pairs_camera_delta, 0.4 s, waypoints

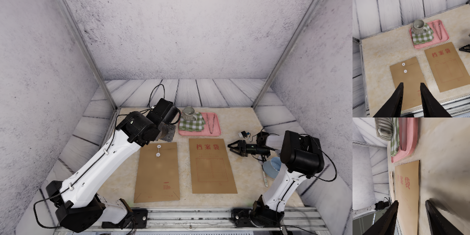R 345 191 849, -82 8 57, 50 58 64, 50. L -48 55 593, 12 8 99, 96 26 -14, 30. Camera 802, -1 -66 -75

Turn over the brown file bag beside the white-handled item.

R: position x=-44 y=+1 z=+0 rotation rx=-0.5 ry=-0.9 rz=+1.5 grip=-13 | L: position x=+121 y=+64 z=-35 rotation rx=+8.7 ry=-2.3 rz=+1.4 grip=+1
